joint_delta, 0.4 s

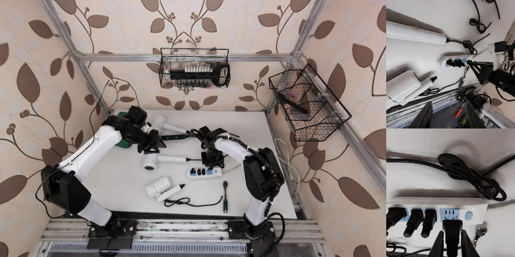R joints 31 103 76 -63 0 26, 277 -140 83, -2 1 -100, 8 -100 -1, 19. L joints -22 92 86 -65 31 -42, 293 100 223, 7 -59 -81, 25 -77 58, 40. Camera -121 -58 878, 63 1 -78, 1 -100 -1

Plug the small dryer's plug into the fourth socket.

R510490476529503520481 L500500500500500499501
